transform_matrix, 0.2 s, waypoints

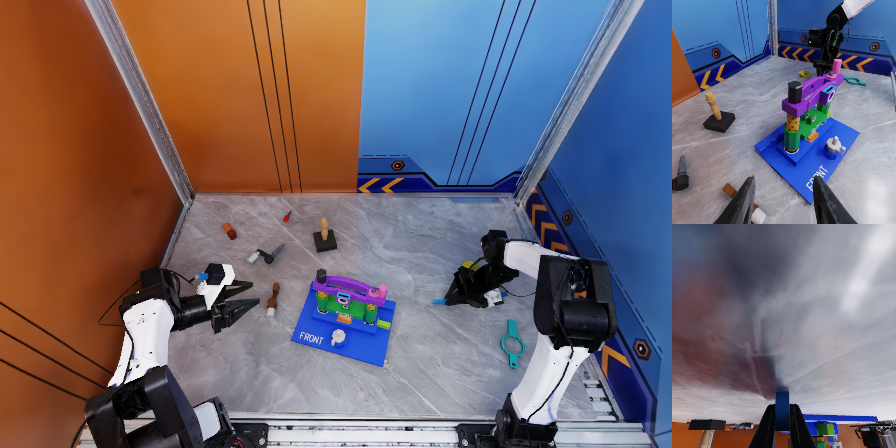R 332 -250 23, 0 51 -86, -100 0 0, 8. L 245 244 205, 45 -86 -25, -88 -47 0, 44. Camera -135 49 872, 66 1 -75, 1 -100 -1
right matrix: 0.004 -1.000 0.001 0.332 -0.859 -0.003 0.512 -0.250 -0.512 -0.003 -0.859 0.023; gripper: 0.008
left matrix: 0.114 -0.884 0.453 0.245 -0.222 -0.467 -0.856 0.244 0.968 -0.003 -0.249 0.205; gripper: 0.044

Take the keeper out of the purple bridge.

right matrix: 0.005 -1.000 0.001 0.331 -0.859 -0.004 0.512 -0.250 -0.512 -0.003 -0.859 0.023; gripper: 0.030
left matrix: 0.114 -0.884 0.452 0.245 -0.220 -0.467 -0.857 0.244 0.969 -0.002 -0.248 0.205
